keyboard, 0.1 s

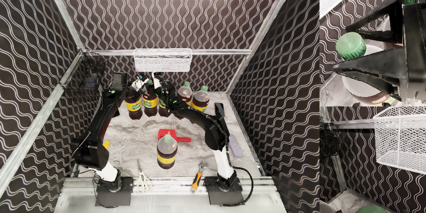R -63 552 635, -59 1 80, 80 10 59, 56. L -102 555 566, 52 54 66, 66 24 -71, 21. Camera 884, 0 78 62, 100 0 0

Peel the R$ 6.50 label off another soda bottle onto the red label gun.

L> x5
